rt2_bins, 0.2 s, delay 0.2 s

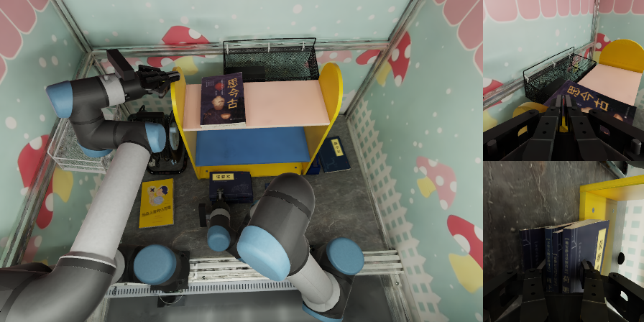R 287 104 49, 78 0 -62, 62 0 78, 33. L 465 213 555, 56 -77 -29, -81 -58 -1, 4. Camera -103 46 1075, 48 -3 -88, -4 -100 1

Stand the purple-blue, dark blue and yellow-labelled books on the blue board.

0 131 128 142 128 129 128 254 128 128 128 128 128 128 244
